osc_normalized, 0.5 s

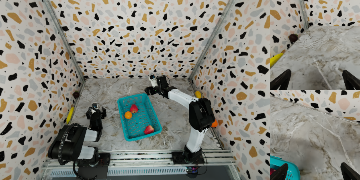R 488 -95 147, 66 38 -65, 44 -89 -6, 94. L 324 338 98, 91 32 -26, 30 -95 -12, 92. Camera -125 59 857, 64 -3 -76, -2 -100 2

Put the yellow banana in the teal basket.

[-0.306, -0.583, -0.129, 0.001, 0.173, -0.731, -1.00, 0.076, 0.458, -0.001, 0.193, 0.605, 0.088, -0.07]
